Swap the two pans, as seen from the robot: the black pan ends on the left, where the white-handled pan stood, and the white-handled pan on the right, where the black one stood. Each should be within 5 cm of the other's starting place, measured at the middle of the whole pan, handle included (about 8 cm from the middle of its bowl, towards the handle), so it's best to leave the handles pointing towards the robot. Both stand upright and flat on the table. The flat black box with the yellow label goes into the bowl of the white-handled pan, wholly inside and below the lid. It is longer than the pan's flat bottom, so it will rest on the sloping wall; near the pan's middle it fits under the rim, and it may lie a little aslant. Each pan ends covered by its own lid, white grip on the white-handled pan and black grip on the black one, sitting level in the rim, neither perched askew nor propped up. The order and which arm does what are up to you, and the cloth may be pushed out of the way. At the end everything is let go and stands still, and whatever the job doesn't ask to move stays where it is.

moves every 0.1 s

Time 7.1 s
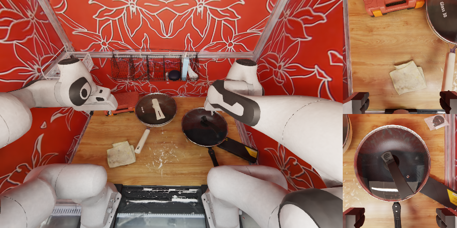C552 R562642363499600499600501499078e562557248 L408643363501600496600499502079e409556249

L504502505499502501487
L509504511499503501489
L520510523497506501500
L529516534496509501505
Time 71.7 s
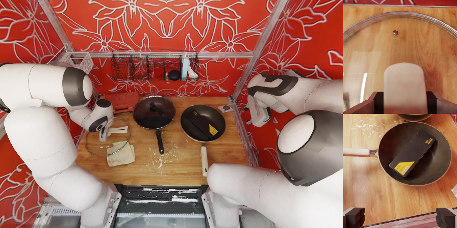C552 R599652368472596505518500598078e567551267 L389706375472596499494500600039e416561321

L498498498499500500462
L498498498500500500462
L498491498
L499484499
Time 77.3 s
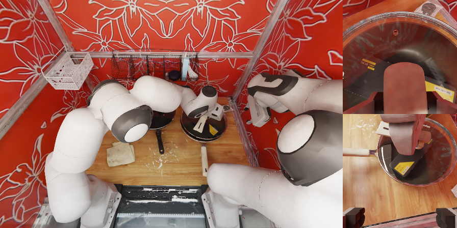C552 R599652368472596505518500598078e567551267 L552682392515596525587500451039e460580318

L499498500
L498498500
L498498500
L498498500
L498498500
L498498500
L498499500
L498499499
L497500498
L497501497
L497503497
L497504496
L497505496
L497506496
L497507496
L497508496
L497509496
L497510497
L498510497
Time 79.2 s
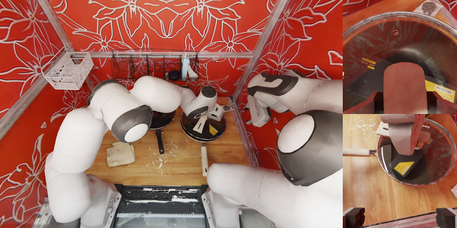C552 R599652368472596505518500598078e567551267 L552682391515596525587499451039e460580318

L498511498
L499511498
L499512498
L499512498
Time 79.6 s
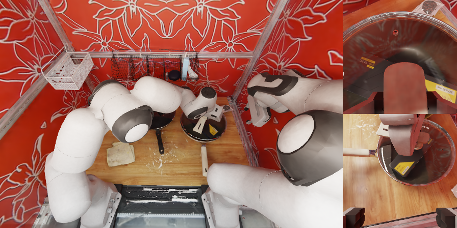C552 R599652368472596505518500598078e567551267 L552683391515596525587499451039e460580319

L499512498
L499511498
L499511498
L499511498
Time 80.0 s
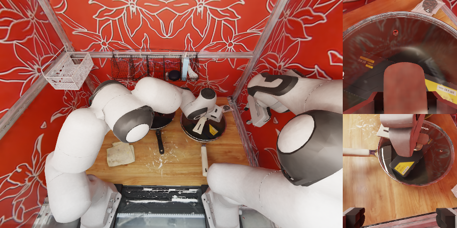C552 R599652368472596505518500598078e567551267 L552685391515596525587499451039e461581319

L499510498
L499509498
L499508498
L499507498
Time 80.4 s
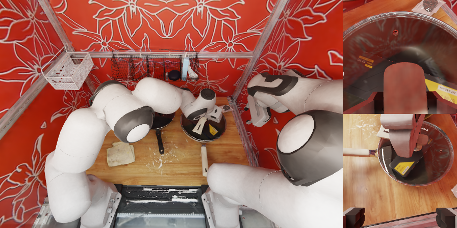C552 R599652368472596505518500598078e567551267 L551686391515596525587499451039e461581319

L499506498
L500505499
L500503499
L500502499
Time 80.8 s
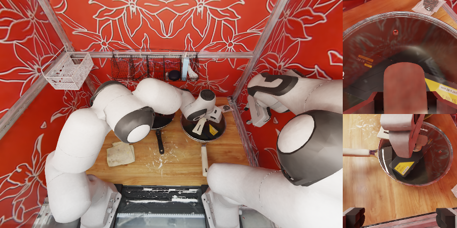C552 R599652368472596505518500598078e567551267 L551687391515596525587499451039e461581319

L500502499
L500503499
L500503499
L500502500
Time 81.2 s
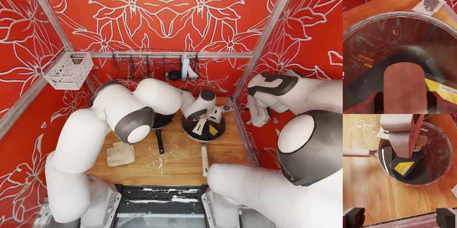C552 R599652368472596505518500598078e567551267 L551687391515596526588499452039e462581319

L500502500
L500502500
L500502500
L500502500
L500502500500500501528
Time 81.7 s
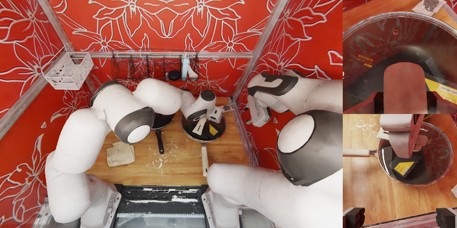C552 R599652368472596505518500598078e567551267 L551687391515595526588500452039e462581319

L500502500500500501528
L500502500500500501527
L499501500499500501509
L498495499
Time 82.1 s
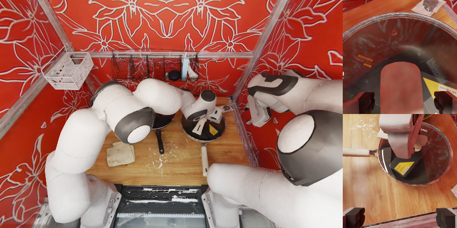C552 R599652368472596505518500598078e567551267 L552687390515595526588500452067e462581318

L497489497
L495473491
L492459484
L489448476
L485444469
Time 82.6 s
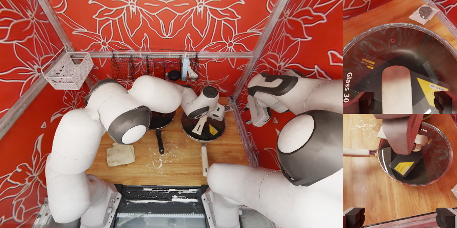C552 R599652368472596505518500598078e567551267 L553679390516595527587500452067e460578316

L483453469
L482464471498500502500
L483480478498500502500
L485493484498500502500
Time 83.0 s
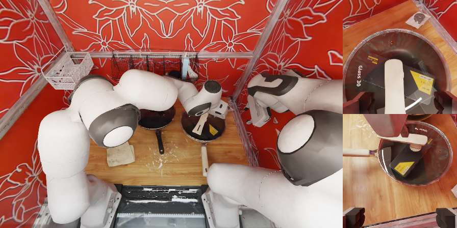C552 R599652368472596505518500598078e567551267 L552666383516595527587499451067e454570311

L486500489498499502500
L488502491498499502500
L490501493498500502500
L491499493
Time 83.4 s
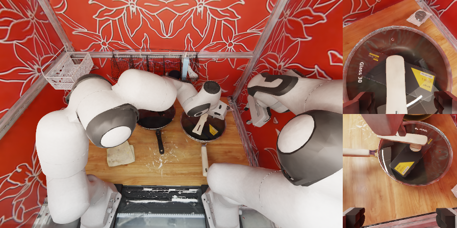C552 R599652368472596505518500598078e567551267 L550666382515595527588500452067e453569310

L492498494
L494497495
L497498497
L499499498
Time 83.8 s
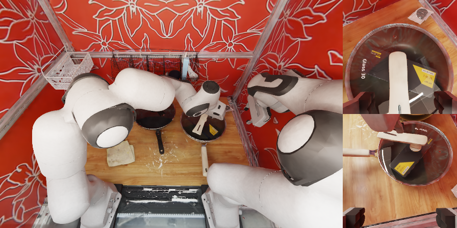C552 R599652368472596505518500598078e567551267 L548665381514596526588500452067e452568309

hold
L501502500
L502502501
L501501502
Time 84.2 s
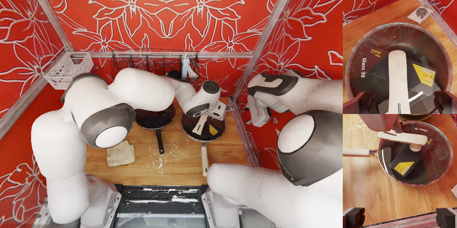C552 R599652368472596505518500598078e567551267 L548665380514596526588500452067e452568309

L501501502
L501501502
L501501502
L502501502
L502501501
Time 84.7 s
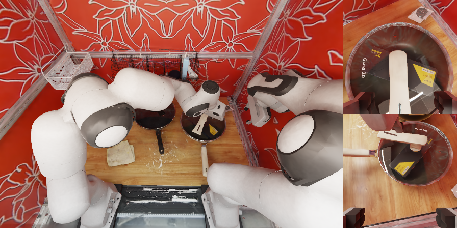C552 R599652368472596505518500598078e567551267 L548665381514596526588500452067e452568309

L502501501
L502501501
L502501501
L502501501
L502501501
L502501501
L502501501
L502501501
L502500501
L502500501
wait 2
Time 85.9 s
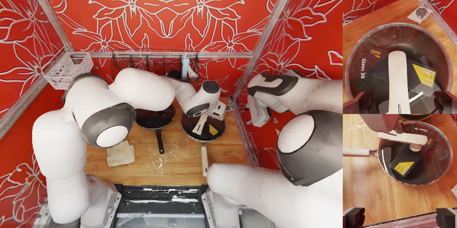C552 R599652368472596505518500598078e567551267 L548666381514596526588500452067e452568310

done
